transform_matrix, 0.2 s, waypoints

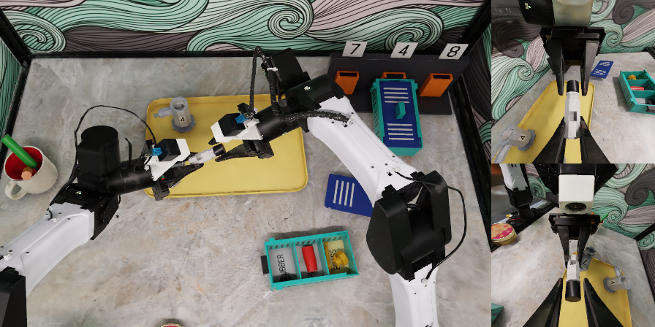R 365 49 199, -24 86 -46, 91 37 21, 30. L 353 94 176, 38 -88 -30, -92 -34 -18, 19. Camera 3 2 901, 43 -1 -90, 0 -100 0
right matrix: -0.350 0.906 -0.239 0.365 0.363 0.366 0.857 0.049 0.864 0.214 -0.456 0.199; gripper: 0.030
left matrix: -0.061 -0.923 0.380 0.353 -0.343 -0.339 -0.876 0.094 0.937 -0.184 -0.296 0.176; gripper: 0.019

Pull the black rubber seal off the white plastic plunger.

right matrix: -0.330 0.913 -0.240 0.364 0.368 0.359 0.858 0.045 0.869 0.195 -0.454 0.199; gripper: 0.029
left matrix: -0.069 -0.923 0.379 0.353 -0.329 -0.338 -0.882 0.094 0.942 -0.185 -0.280 0.176; gripper: 0.000
